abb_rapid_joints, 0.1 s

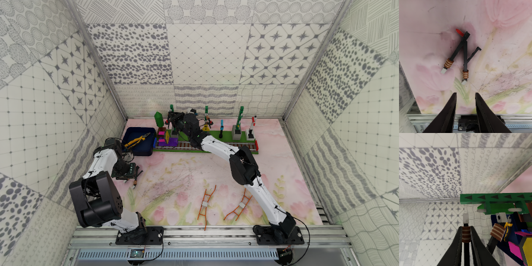R joints 43 148 129 19 2 88, 537 201 240, 75 67 0, 0 -1 -100, 16. L joints 21 87 59 -60 1 17, 241 394 87, 5 -3 -100, 8 -100 3, 33. Camera -135 44 878, 64 0 -76, 0 -100 0
T_ROB_R: MoveAbsJ [43.4,147.8,128.6,19.2,2.0,88.4], vmax, fine, tool0;
T_ROB_R: g_MoveTo 15.5;
T_ROB_L: MoveAbsJ [21.5,86.6,58.6,-59.9,1.1,16.9], vmax, fine, tool0;
T_ROB_L: g_MoveTo 33.2;

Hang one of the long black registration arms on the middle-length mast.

T_ROB_R: MoveAbsJ [42.7,149.3,131.7,17.1,1.6,87.5], vmax, fine, tool0;
T_ROB_R: g_MoveTo 0.0;
T_ROB_L: g_MoveTo 32.7;
